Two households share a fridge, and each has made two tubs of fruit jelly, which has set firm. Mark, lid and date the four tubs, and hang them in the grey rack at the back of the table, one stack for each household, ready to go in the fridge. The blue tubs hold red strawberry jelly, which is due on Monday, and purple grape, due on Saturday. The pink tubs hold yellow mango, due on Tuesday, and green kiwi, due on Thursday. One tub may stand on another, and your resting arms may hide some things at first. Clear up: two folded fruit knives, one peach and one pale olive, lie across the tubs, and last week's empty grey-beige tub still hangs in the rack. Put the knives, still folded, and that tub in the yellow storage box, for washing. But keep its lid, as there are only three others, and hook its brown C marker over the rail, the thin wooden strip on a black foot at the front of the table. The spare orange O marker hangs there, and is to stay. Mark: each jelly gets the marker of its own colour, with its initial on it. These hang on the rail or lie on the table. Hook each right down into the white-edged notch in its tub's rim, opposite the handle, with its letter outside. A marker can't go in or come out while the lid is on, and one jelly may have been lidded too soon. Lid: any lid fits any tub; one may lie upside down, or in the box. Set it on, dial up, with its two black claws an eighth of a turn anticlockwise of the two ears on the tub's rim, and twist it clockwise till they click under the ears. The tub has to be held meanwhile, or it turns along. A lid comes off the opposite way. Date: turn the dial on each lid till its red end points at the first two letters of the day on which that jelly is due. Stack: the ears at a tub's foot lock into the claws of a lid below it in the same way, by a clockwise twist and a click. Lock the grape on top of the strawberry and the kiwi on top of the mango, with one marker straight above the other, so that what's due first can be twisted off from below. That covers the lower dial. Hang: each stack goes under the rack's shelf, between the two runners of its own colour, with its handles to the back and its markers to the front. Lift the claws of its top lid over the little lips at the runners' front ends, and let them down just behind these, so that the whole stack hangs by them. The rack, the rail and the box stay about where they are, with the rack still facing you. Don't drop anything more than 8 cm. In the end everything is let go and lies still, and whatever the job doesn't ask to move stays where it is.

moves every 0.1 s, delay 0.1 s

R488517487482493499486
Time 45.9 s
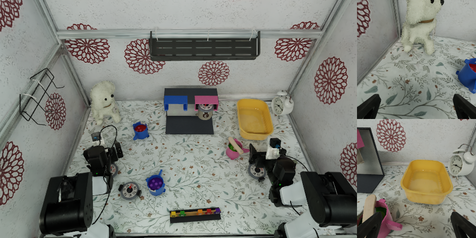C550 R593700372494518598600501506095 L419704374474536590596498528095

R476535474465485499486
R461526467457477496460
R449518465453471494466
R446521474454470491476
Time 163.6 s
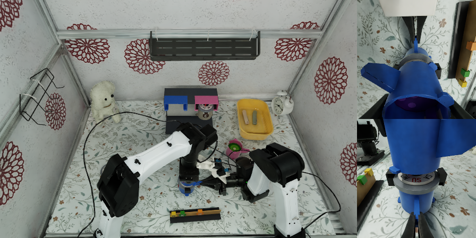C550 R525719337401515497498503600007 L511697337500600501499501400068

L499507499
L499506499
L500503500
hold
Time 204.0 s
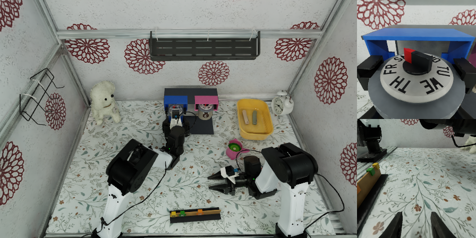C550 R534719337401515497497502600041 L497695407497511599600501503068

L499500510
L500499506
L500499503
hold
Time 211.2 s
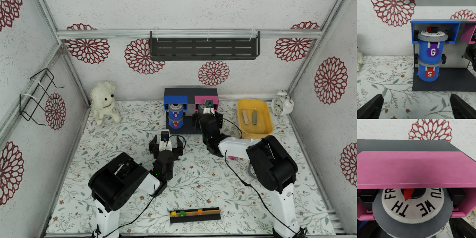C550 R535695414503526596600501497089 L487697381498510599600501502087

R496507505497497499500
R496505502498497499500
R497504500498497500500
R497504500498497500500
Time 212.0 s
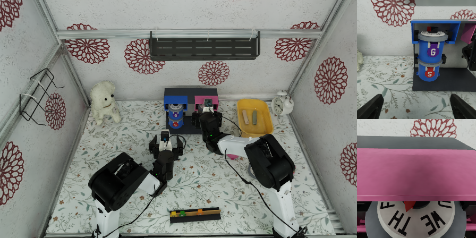C550 R535696416501527596600501499089 L487697381498510599600501502087

R499503499
R500503499
R500502499
hold
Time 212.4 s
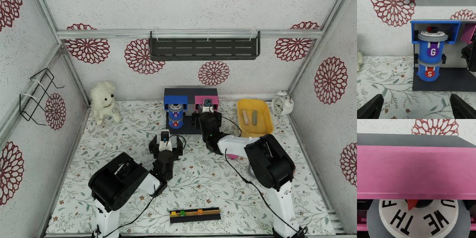C550 R534697416500528596600500500089 L487697381498510599600501502087

hold
hold
hold
R500500500500500500460
R500500500500500500460
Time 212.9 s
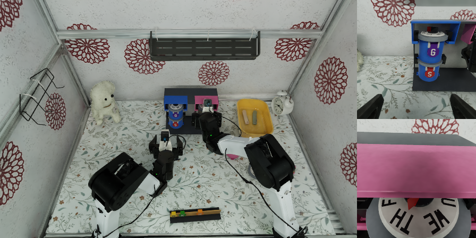C550 R534697416500529596600500500080 L487697381498510599600501502087

R500500500500500500460
R500500500500500500460
R500500500500500500460
R500500500500500500460
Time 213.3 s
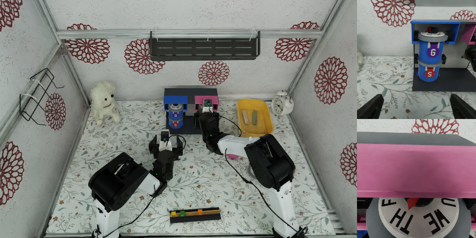C550 R534697416500529596600500500068 L487697381498510599600501502087

R500497500
R500494500
R500494500
R500493500
R500494500
R500494500
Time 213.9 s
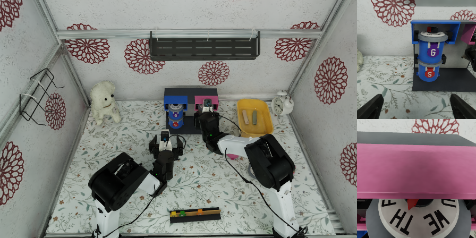C550 R534697416500529596600500500068 L487697381498510599600501502087

R500494500
R500493500
R500494500
R500494499
R500494499
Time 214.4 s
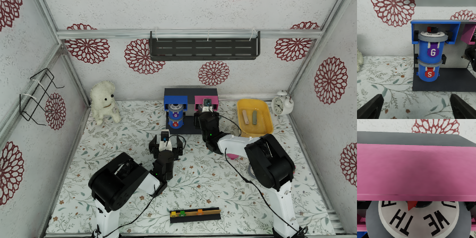C550 R534697416500529596600500500068 L487697381498510599600501502087

R501494499
R501494499
R500494499
R500495500
R500495500
R500495500
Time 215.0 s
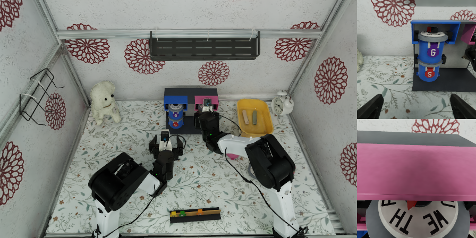C550 R534697416501530595600499500068 L487697381498510599600501502087

R500495500
R500495500
R500495501
R500496501
R500496500
R500496500
R500496501
R500497501
R500497500
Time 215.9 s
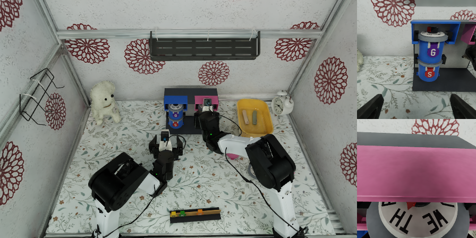C550 R534696416501530595600499500068 L487697381498510599600501502087

R500498500
R500497501
R500498501
R500498500
R500497500
R500498500
R500498501
R500498501
R498500495
R496502489
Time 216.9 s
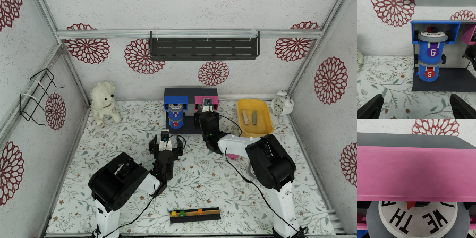C550 R534696416500530596600500500068 L487697381498510599600501502087

R498504487
R501505489499501499490
R501503492
R501500494499501499490
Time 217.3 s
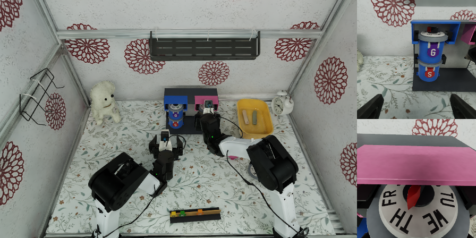C550 R535696413499528596600500501068 L487697381498510599600501502087

R501500496
R501502496
R501504497
R501506497
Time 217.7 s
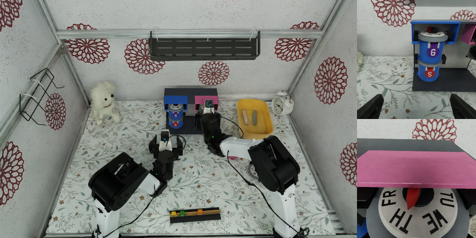C550 R535694413499528596600501501068 L487697381498510599600501502087

R501506497
R501506497
R501505498
R501505498
R501505498
R501505499
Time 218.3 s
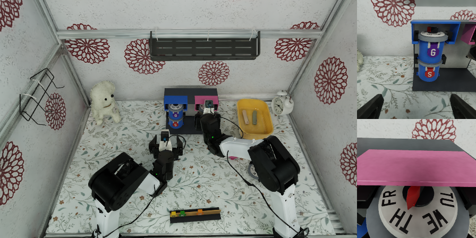C550 R535694413499528596600500500068 L487697381498510599600501502087

R501505499
R501504500
R501504500
R501503500
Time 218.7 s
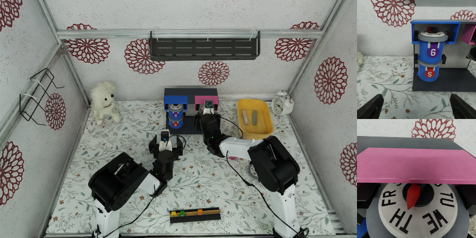C550 R535695412500528596600500500068 L487697381498510599600501502087

R501502500
R501502500
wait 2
R499500494501501501490
R498499488
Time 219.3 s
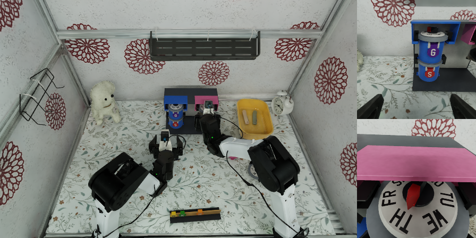C550 R535695412500529596600499500068 L487697381498510599600501502087

R499498480
R499496476
R497495466503499502490
R493492459504498503490
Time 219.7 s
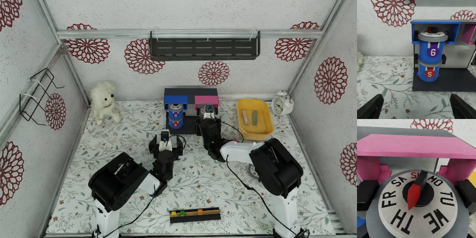C550 R536697405502531595600498499068 L487697381498510599600501502087

R488486449505487504490
R483479445506476505490
R492479434505462505490
R497480425505450504490
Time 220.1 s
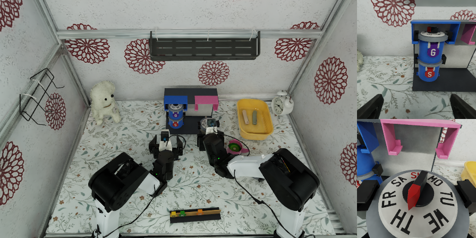C550 R536699387490533594599498511068 L487697381498510599600501502087

R500487415504441504490
R499490411504435504490
R490493416508433504490
R483497418510431504490
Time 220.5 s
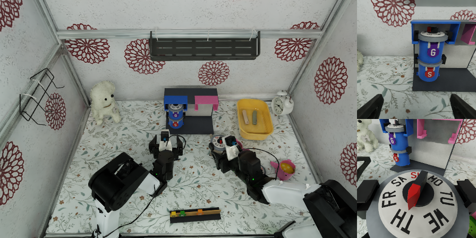C550 R546697363450533580585503552068 L487697381498510599600501502087

R475513435510434503490
R472525449509438503490
R469541466506443504490
R470548478504447505490
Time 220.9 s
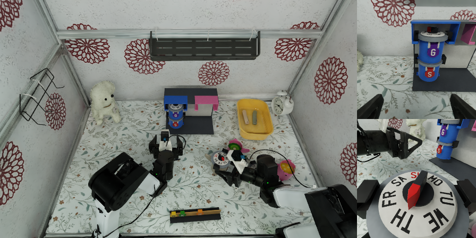C550 R544706348416533544549506587068 L487697381498510599600501502087

R477539492505460506490
R485534496504472505490
R492524491505482505490
R495518488505486505490
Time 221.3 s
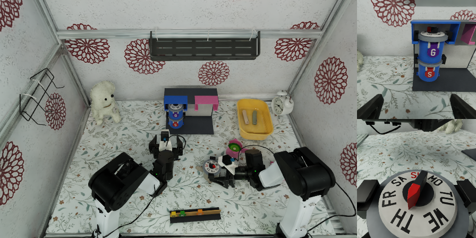C550 R537721349407533516519506598068 L487697381498510599600501502087

R496508489505489506490
R496503490503491506490
R497502490500493505490
R498502490499494505490
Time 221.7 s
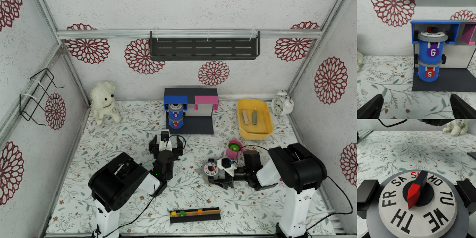C550 R537723349406531513514500599068 L487697381498510599600501502087

R498502490498494505490
R498503489498493504490
R498504488497493504490
R498502489497494504490
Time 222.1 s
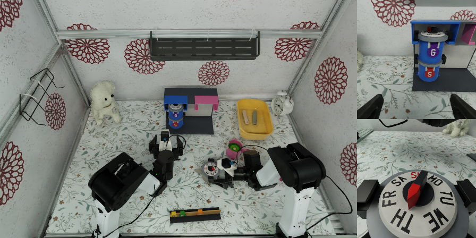C550 R536723349406530513513499599068 L487697381498510599600501502087

R499502491497496503490
R499501494497497502490
R500501496
R500501498
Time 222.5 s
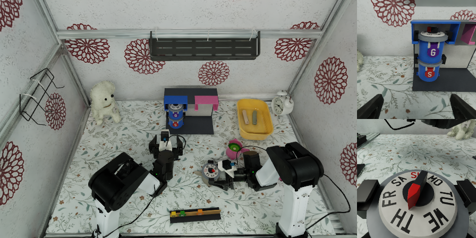C550 R536724347404528508509501600068 L487697381498510599600501502087

hold
hold
hold
hold
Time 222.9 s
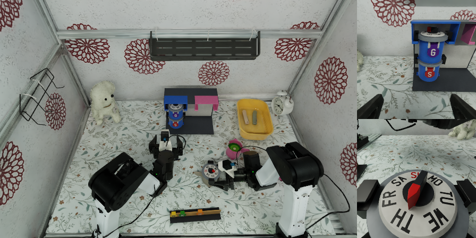C550 R536724347404527507508502600068 L487697381498510599600501502087

hold
R500501500499501499523 L508488493499515500500
R500501500500501499523 L516477486498530501500
R500501500500501499520 L521466472501544500483
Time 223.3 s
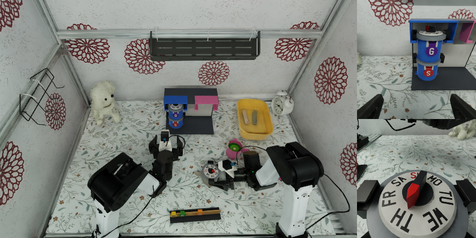C550 R536724347404527507508502600078 L488697380504512599600501496087

L528459461505553498483
R515500495498500499500 L533485448506561501476
R530500489496500499500 L534509439506566503485
R542499490497503496500 L532530436506568504479
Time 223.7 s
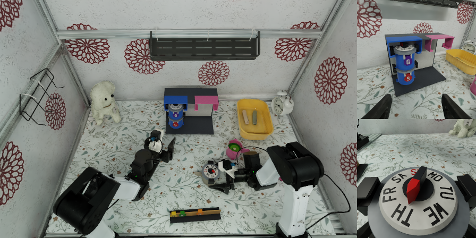C550 R538725346404528507509504600089 L489687371546507589589497454061

R544497492499505493500 L530535433507569502486
R541499481493515483500 L531541438507568501491
R540501470487525473500 L530543442507567499500
R535496458481534464500 L536543451506562497500
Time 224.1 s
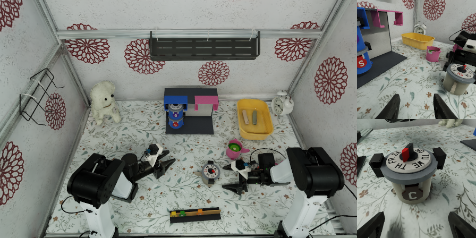C550 R552724344409537517521507597089 L495704357587511547548494413042

R532492458477540459500 L539544459504557496500
R527479471478545460500 L538532470505542498500
R526473478478551463500 L537521479504529499500
R522475486473555466500 L524509488503515499500
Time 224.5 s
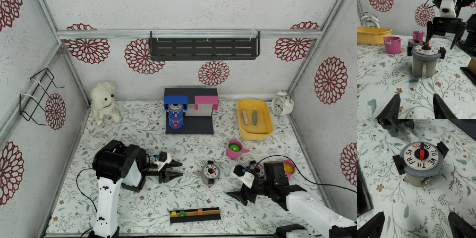C550 R556712333435566538550500587089 L507716350600507501501496400042

R519474494472557467500 L513507497502506499500
R513477501470558470500 L505507498
R507475505471557473500 L502504500
R495476512471555479500 L502502500
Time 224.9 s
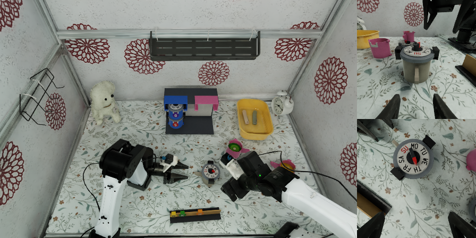C550 R552702331474591533580502560089 L512718348600507493493499400042

R483476515471553485500 L502502500
R478488524473549491500 L502503500
R476500528475544495500 L502503500
R484511521483532498500 L502503500
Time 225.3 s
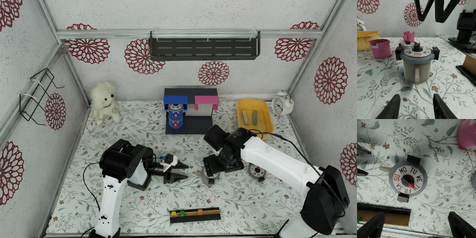C550 R541696341497599511599501517089 L512718349600506493493500400042

R491516517491523499500 L501502499
R500513505496513499500 L501501498
R502508501498508499500
R503504502500504499500
